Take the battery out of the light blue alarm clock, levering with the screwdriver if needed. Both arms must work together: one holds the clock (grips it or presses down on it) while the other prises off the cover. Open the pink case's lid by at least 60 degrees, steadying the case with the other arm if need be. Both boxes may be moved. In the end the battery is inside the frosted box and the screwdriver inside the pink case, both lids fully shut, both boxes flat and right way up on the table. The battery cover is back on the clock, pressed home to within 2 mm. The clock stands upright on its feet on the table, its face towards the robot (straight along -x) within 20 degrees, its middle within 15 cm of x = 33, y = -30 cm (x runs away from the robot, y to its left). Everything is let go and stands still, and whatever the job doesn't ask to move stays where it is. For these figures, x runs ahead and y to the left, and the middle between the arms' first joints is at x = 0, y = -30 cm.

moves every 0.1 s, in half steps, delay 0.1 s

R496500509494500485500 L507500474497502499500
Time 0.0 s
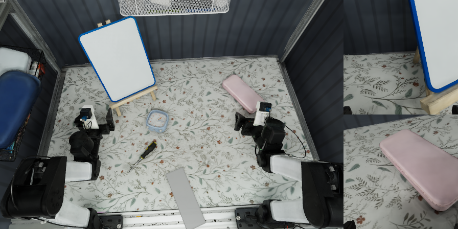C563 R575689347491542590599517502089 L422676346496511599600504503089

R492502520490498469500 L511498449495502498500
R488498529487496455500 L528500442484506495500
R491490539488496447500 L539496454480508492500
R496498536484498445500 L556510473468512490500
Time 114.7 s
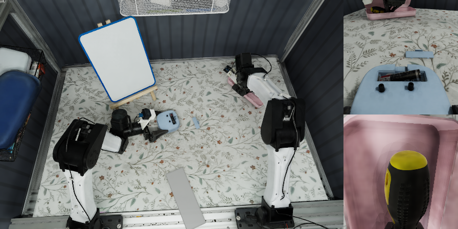C563 R585702390535584541564447555016 L487698342593519533533499406088

R510510506499502498513 L502506490
R509510504499502498511 L502506490
R507504501 L502506490
R504502498 L502506490
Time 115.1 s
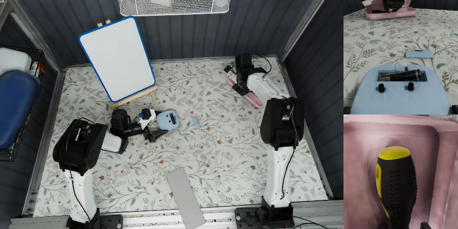C563 R586704391536584541565446554028 L487698342593519533533499406088

L502506490
L502506490
L502506490
L502506490
L502506490
L502506490
L502506490
L502506490
L502506490
L502506490
L502506490
R489478488 L502506490
R478456475 L502506490
R466426461498500501506 L502506490
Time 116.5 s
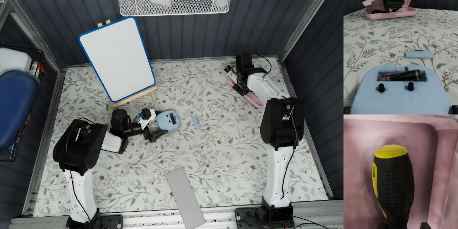C563 R586704391537584540564446554028 L487698342593519533533499406088

R457398448499502503506 L502506490
R451372449506498506511 L502506490
R453360455510496511508 L502506490
R473374467516492521509 L502506490
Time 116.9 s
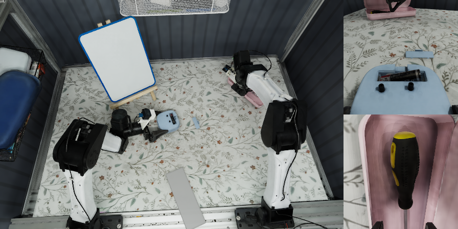C563 R581692385536585539564447556041 L487698342593519533533499406088

R488398477516486530506 L502506490
R501422493516482535508 L502506490
R514432509517480536505 L502506490
R530444532518482529506 L502506490
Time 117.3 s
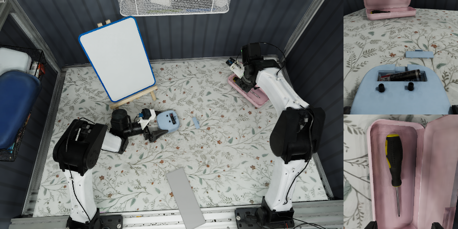C563 R583681383524586545568453556050 L487698342593519533533499406088

R536450547517484523500 L502506490
R529462555516484514505 L502506490
R524490555512486510500 L502506490
R505538531504488507500 L502506490
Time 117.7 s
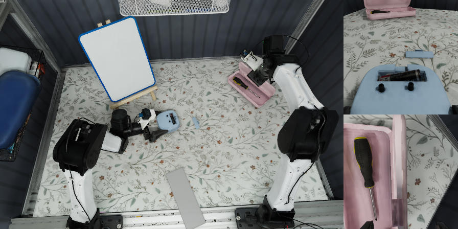C563 R592676390516584551570453554056 L487698342593519533533499406088

R493562517501490506500 L502506490
R478552505503492505495 L502506490
R467536497507492505495 L502506490
R458518493509494504489 L502506490
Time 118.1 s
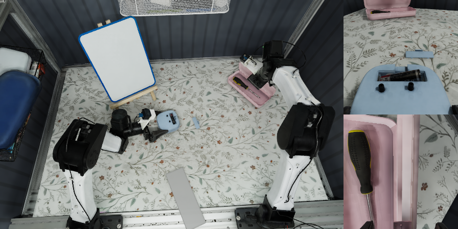C563 R593688389515587548570457557052 L487698342593519533533499406088

R451502488512494505492 L502506490
R450480495514494504508 L502506490
R455466501518496504512 L502506490
R464456505521500505519 L502506490
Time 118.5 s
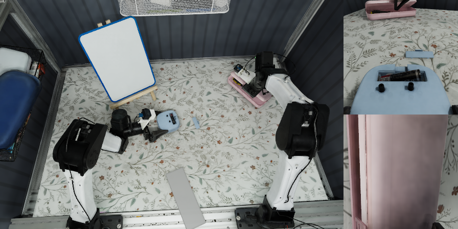C563 R587697385513589544568460561055 L487698342593519533533499406088

R470454502521502505513 L502506490
R472454503518500504507 L502506490
R468458499515500503500 L502506490
R466458495514498504500 L502506490
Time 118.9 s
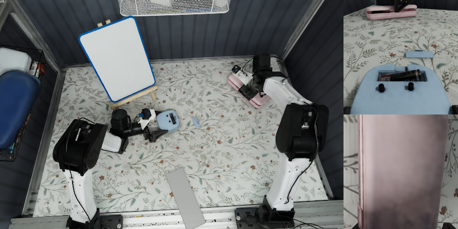C563 R586696385514587548568456559068 L487698342593519533533499406088

R464460492512498505500 L502506490
R463460490510498506500 L502506490
R465460489510498506500 L502506490
R465462489510500506500 L502506490
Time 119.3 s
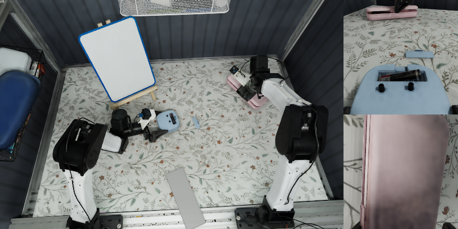C563 R584696383514586548568456559068 L487698342593519533533499406088

R470462491510500506500 L502506490
R475464495510500506500 L502506490
R478464498509500504500 L502506490
R482460500511500503500 L502506490
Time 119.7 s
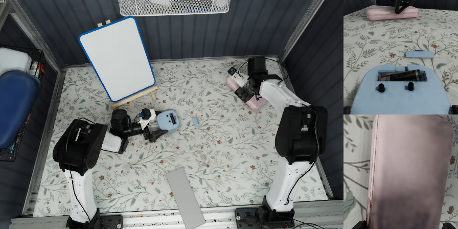C563 R582696382514587548568457559068 L487698342593519533533499406088

R483460502512498505500 L502506490
R483460502512498505500 L502506490
R487462505511498503500 L502506490
R490470507509500504500 L502506490
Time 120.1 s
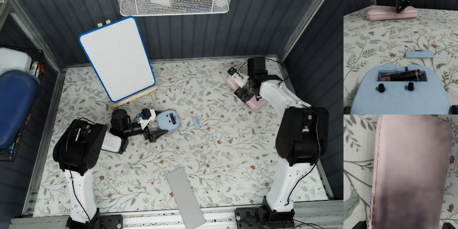C563 R581693382513585550569455558068 L487698342593519533533499406088

R492486506 L502506490
R496500502 L502506490
R498506501 L502506490
R498506501 L502506490
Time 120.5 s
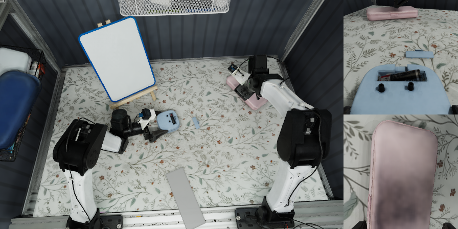C563 R580690382513584552569455556068 L487698342593519533533499406088

R500504500 L502506490
R500504500 L502506490
R500504500 L502506490
R500504500 L502506490
R500504500 L502506490
R500504500 L502506490
L502506490
R502504499 L502506490
R500504500 L502506490
R502504499 L502506490
L502506490
L502506490
L502506490
L502506490
R486500473496502502500 L502506490
R470496448493504504500 L502506490
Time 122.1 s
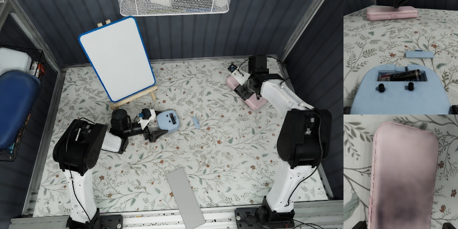C563 R580691382512584552570455556068 L487698342593519533533499406088

R455492424491504505500 L502506490
R462478432495504503500 L502506490
R465464435499508503500 L502506490
R471466432497510504500 L502506490
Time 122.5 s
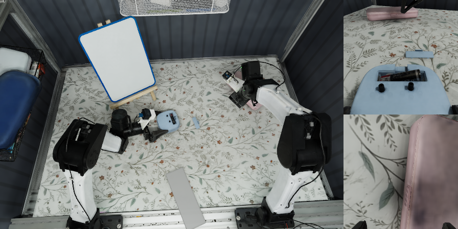C563 R572691373509587548571460559068 L487698342593519533533499406088

R467476416493512504500 L502506490
R473482428493510504500 L502506490
R472482426493510504506 L502506490
R472484422493512504506 L502506490
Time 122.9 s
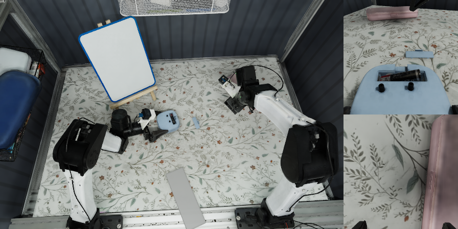C563 R565689363507589545574465558070 L487698342593519533533499406088

R467484411492512502500 L502506490
R474484425494510501500 L502506490
R474484425494510501500 L502506490
R477488422492512502500 L502506490
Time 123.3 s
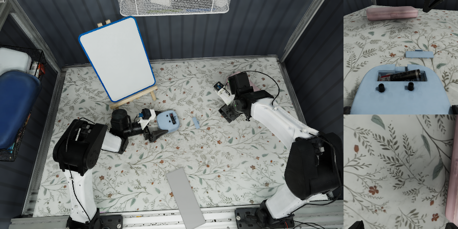C563 R559687352506590542576469557073 L487698342593519533533499406088

R470490409489512501500 L502506490
R478490424491512500500 L502506490
R480492424491512500505 L502506490
R480494420491514500505 L502506490
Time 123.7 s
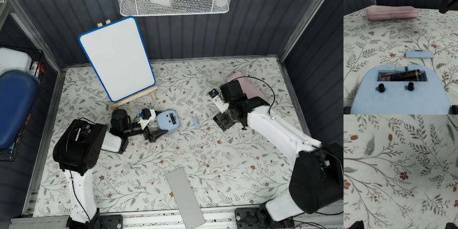C563 R552686342505592538579473556075 L487698342593519533533499406088

R475494409489512501500 L502506490
R481492422491512500500 L502506490
R482492423492512502500 L502506490
R483496421491514500500 L502506490
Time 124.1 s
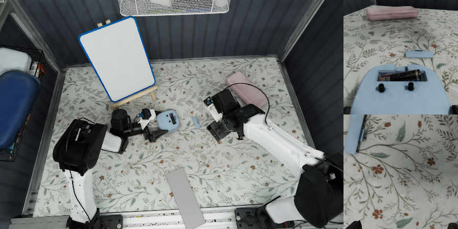C563 R545685331503594535581477554077 L487698342593519533533499406088

R476498408491512500500 L502506490
R485498424493512499500 L502506490
R488498425493514499500 L502506490
R487498423491514500500 L502506490
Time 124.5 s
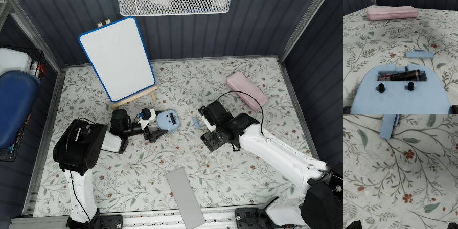C563 R539685320501595531583482553077 L487698342593519533533499406088

R478500412490514498500 L502506490
R486498426492512497500 L502506490
R489500427491514500506 L502506490
R489502424491514500506 L502506490
